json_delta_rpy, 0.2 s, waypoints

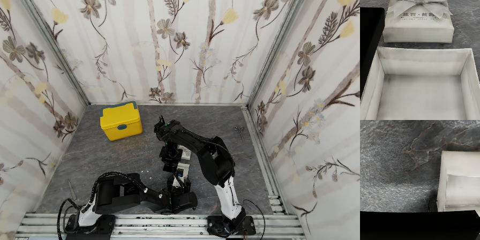R 254 -36 83, -21 4 -98, -19 -98 0, 35. L 216 -85 12, 89 -15 -43, -17 -99 -1, 69. Camera -119 -78 886, 64 0 -77, 1 -100 1

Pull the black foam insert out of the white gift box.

{"right": {"position": {"x": -1.7, "y": 37.3, "z": -4.1}, "rotation": {"roll": -0.6, "pitch": 1.8, "yaw": -5.5}, "grip": 0.26}, "left": {"position": {"x": 0.1, "y": 0.8, "z": 0.2}, "rotation": {"roll": 0.0, "pitch": 0.0, "yaw": 0.5}, "grip": 0.86}}
